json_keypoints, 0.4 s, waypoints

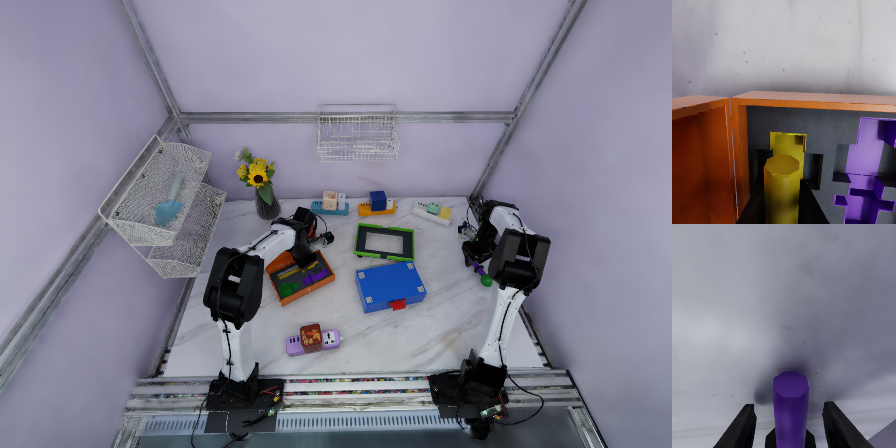R 398 -452 19, -14 -3 -99, 24 -97 0, 48. L 391 151 57, 20 -13 -97, -87 -48 -12, 20. Camera -128 63 874, 64 -1 -77, -2 -100 0
{"right": {"points": [414.4, -448.3, 137.5, 389.6, -419.4, 18.8, 405.6, -485.2, 18.8]}, "left": {"points": [366.5, 166.1, 173.6, 373.6, 141.3, 54.8, 408.4, 160.5, 59.5]}}

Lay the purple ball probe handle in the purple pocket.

{"right": {"points": [414.4, -448.5, 137.3, 394.5, -439.7, 18.5, 400.6, -465.2, 18.5]}, "left": {"points": [370.3, 163.3, 160.3, 382.5, 139.4, 42.7, 404.3, 151.2, 45.2]}}
